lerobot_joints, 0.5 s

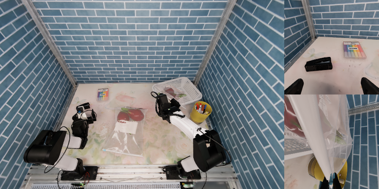R joints 22 84 56 -22 56 -34, 374 -301 189, 65 -62 -43, 16 -44 88, 7. L joints -3 88 11 67 -16 0, 358 333 115, 96 23 -17, 23 -97 -5, 94. Camera -126 -62 889, 64 0 -77, -1 -100 0
{"right_j1.pos": 22.0, "right_j2.pos": 83.7, "right_j3.pos": 56.3, "right_j4.pos": -22.0, "right_j5.pos": 55.9, "right_j6.pos": -34.0, "right_grip.pos": 7, "left_j1.pos": -3.3, "left_j2.pos": 87.9, "left_j3.pos": 10.9, "left_j4.pos": 66.9, "left_j5.pos": -16.3, "left_j6.pos": 0.1, "left_grip.pos": 100}

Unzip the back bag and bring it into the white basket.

{"right_j1.pos": 21.8, "right_j2.pos": 83.3, "right_j3.pos": 55.5, "right_j4.pos": -21.7, "right_j5.pos": 54.8, "right_j6.pos": -34.9, "right_grip.pos": 0, "left_j1.pos": -3.3, "left_j2.pos": 87.9, "left_j3.pos": 10.9, "left_j4.pos": 66.9, "left_j5.pos": -16.3, "left_j6.pos": 0.1, "left_grip.pos": 100}
